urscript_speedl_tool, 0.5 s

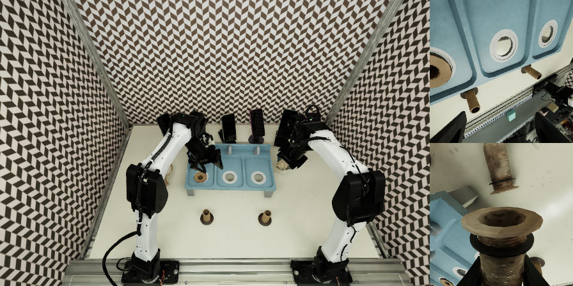R 285 747 492, -16 98 12, 66 20 -72, 37. L -15 701 442, 48 85 -21, 86 -50 -8, 73. Camera 892, -1 78 63, 100 1 0

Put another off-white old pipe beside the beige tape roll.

speedl(in_tool([-0.130, -0.038, -0.034, 0.23, -0.27, -0.61]), a=5) # right
rq_move(200) # right
speedl(in_tool([-0.009, 0.039, -0.002, -0.28, -0.04, -0.19]), a=5) # left
rq_move(56) # left
